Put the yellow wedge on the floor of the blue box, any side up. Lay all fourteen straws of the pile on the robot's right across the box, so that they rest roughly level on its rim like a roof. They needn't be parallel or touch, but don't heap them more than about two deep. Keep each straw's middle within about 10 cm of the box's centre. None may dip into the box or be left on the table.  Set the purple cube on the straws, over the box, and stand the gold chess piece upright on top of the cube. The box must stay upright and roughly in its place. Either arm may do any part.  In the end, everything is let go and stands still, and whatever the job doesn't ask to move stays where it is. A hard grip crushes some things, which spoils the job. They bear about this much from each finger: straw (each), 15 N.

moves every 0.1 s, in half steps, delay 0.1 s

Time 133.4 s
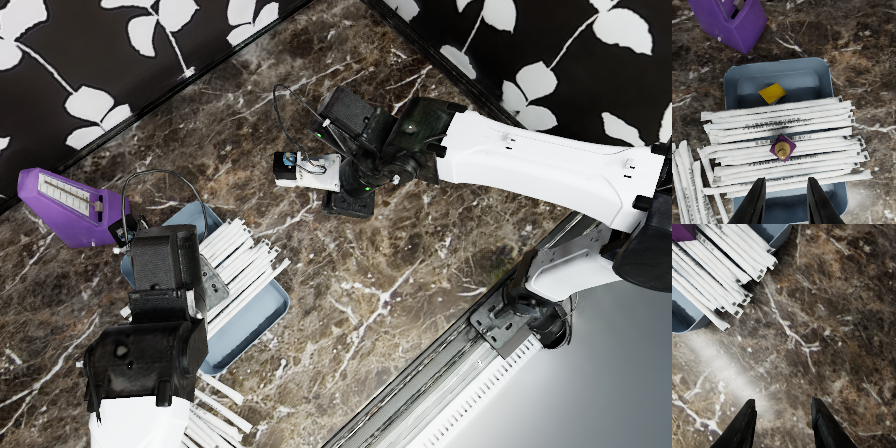C572 R496658312459591497506506600043 L447656272472590534579502561030

L501498496
L502496501
L500494503
L502496504
hold
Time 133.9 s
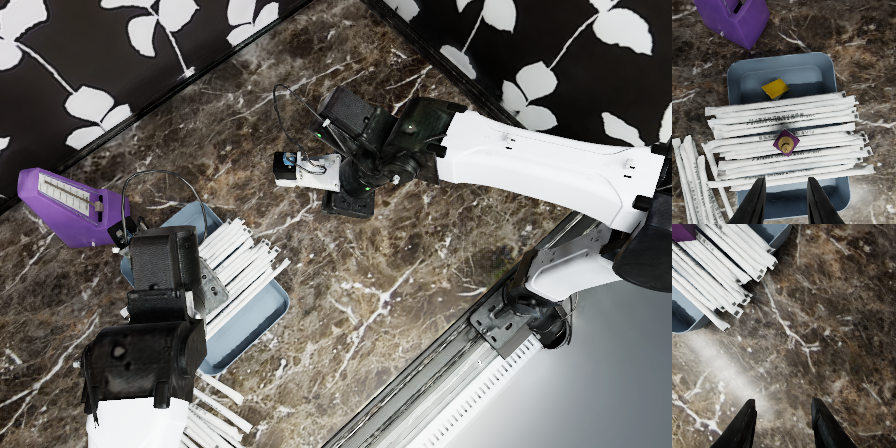C572 R496658312459591497506506600043 L447655271472591532579503561030

L502504501
L500506500
L499506502
L499506502
L500506503
L499506502
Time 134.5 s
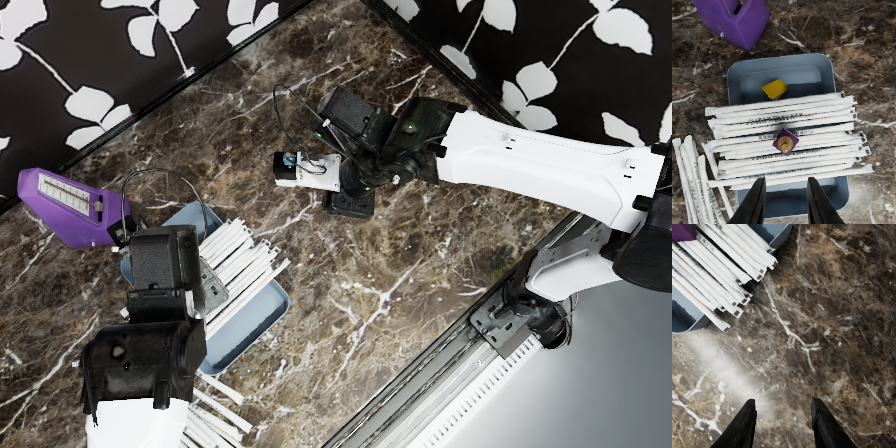C572 R496658312459591497506506600043 L447655271472591532579503561030

hold
hold
hold
hold
hold
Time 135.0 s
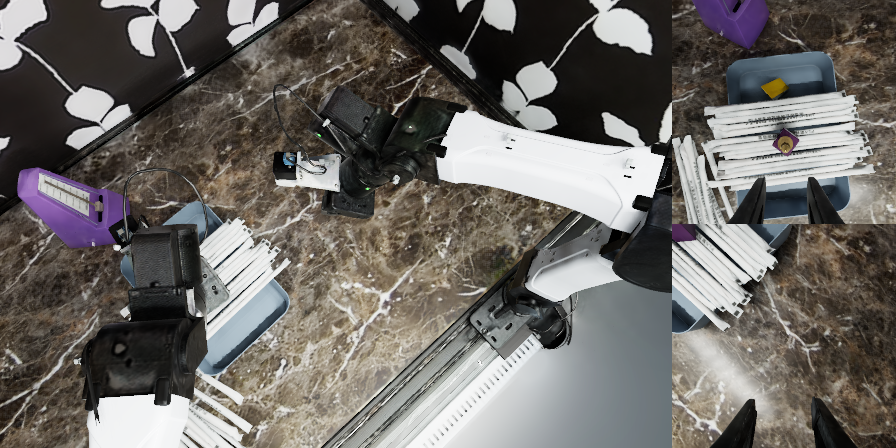C572 R496658312459591497506506600043 L447655271472591531579503561030

hold
hold
hold
hold
hold
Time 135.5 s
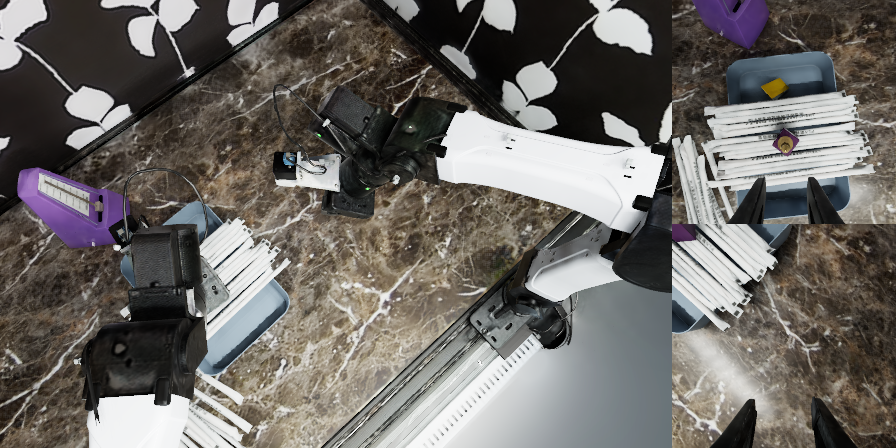C572 R496658312459591497506506600043 L447655271472591531579503561030

hold
hold
hold
hold
hold
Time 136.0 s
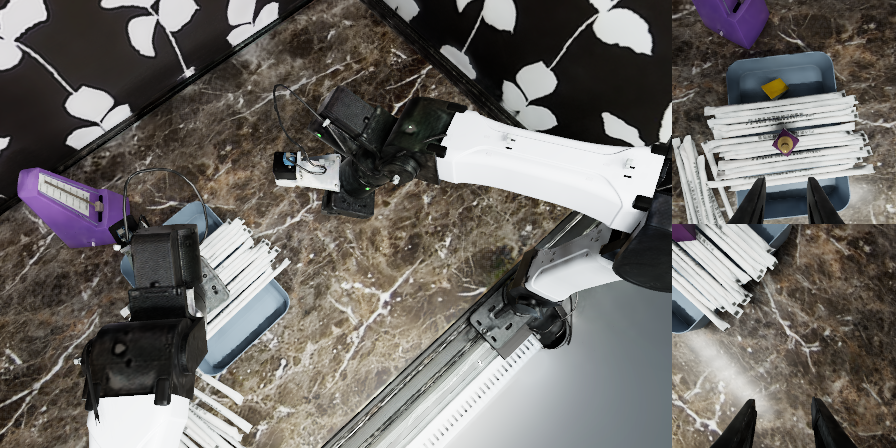C572 R496658312459591497506506600043 L447655271472591531579503561030

done
